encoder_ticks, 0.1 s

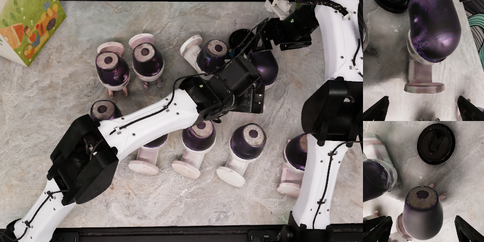R joints -3 139 142 -88 -17 -16, 478 -274 131, 9 30 -95, 26 -93 -27, 87. L joints -55 136 116 -28 -1 -44, 356 -203 92, 40 -53 -75, -29 -85 44, 93. Camera -1 -21 828, 37 -3 -93, -1 -100 2
2015,3631,3660,1042,1850,1865,87,1421,3592,3363,1728,2033,1547,93

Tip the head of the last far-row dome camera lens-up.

2013,3613,3621,1084,1832,1854,86,1420,3606,3373,1742,2034,1546,93
